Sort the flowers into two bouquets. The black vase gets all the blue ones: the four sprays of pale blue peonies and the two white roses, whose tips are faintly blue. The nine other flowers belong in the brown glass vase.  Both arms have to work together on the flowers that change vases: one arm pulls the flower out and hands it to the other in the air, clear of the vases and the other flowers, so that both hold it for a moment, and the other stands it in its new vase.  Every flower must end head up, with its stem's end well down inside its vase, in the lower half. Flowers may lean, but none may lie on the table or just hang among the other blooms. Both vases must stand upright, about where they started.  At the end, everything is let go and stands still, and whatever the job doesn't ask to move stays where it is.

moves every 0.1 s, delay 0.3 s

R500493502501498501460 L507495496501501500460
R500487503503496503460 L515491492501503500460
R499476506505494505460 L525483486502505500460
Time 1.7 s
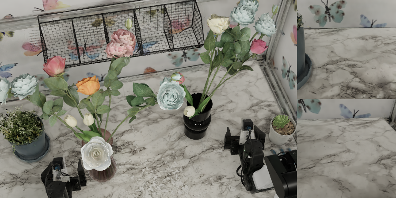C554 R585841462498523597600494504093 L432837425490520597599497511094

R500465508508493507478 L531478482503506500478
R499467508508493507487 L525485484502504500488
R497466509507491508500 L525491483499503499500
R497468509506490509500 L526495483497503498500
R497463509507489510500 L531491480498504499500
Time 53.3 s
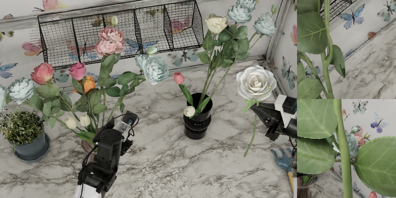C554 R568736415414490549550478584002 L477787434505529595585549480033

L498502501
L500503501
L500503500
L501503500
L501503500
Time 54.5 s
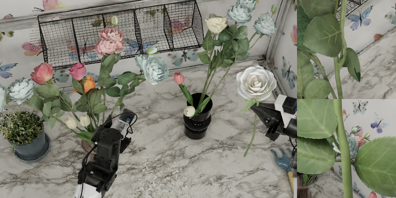C554 R568735415414490549550478584002 L475786435502527596586548485033

hold
L499500506
L498500512499500499500
L497502523499500498500
L498499529500500497500
L501492523502500496500
L503488520504501496500
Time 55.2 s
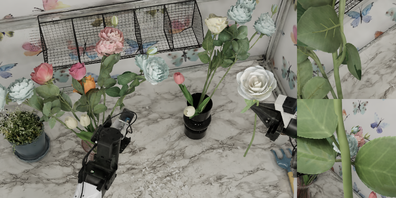C554 R568735415414490549550478584002 L474788437500529596586549485033

L503486518505501496500
L501487519505501496500
L501489518504501497500
L502488514503502497500
L503487512504502498500
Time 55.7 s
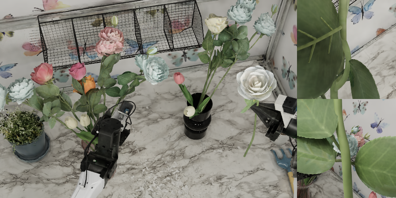C554 R568735415414490549550478584002 L473792445499531595587547486033

L503487512504502498500
L502490512504501498500
L502491513503501498500
L502490511503501498500
L502487508503501498500
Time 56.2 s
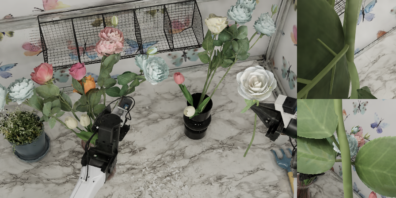C554 R568735415414490549550478584002 L473793449499531595588546486033

L502486506504501498500
L501486505504501498500
L501487504503501499500
L501488504503501499477
L501490503503501499477
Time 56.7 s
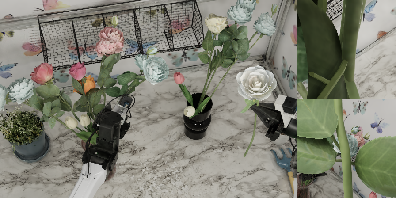C554 R568735415414490549550478584002 L473793451499531595588546486033

L501495502501501499488
hold
hold
hold
hold
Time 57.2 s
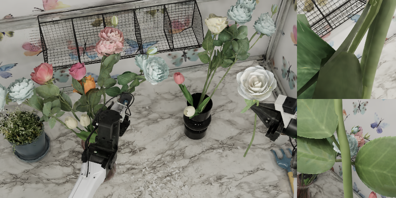C554 R568735415414490549550478584002 L473790452500528596588545486010

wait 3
R500500500500500500509 L500501500500500501495
L500501500500500501495
L500501500500500501495
hold
hold
